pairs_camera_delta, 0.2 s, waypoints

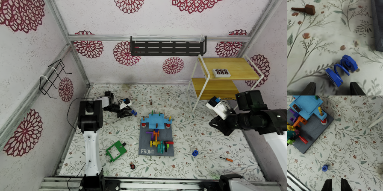R 315 126 607, -31 24 92, 79 -47 39, 15. L -100 120 973, 84 27 48, 14 73 -67, 44. Camera 833, -1 -65 -76

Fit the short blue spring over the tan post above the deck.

R: position x=+0 y=+0 z=-1 rotation rx=-0.7 ry=-0.6 rz=-0.2 grip=-1 | L: position x=+4 y=+4 z=-12 rotation rx=-1.3 ry=+10.9 rz=+9.7 grip=+1
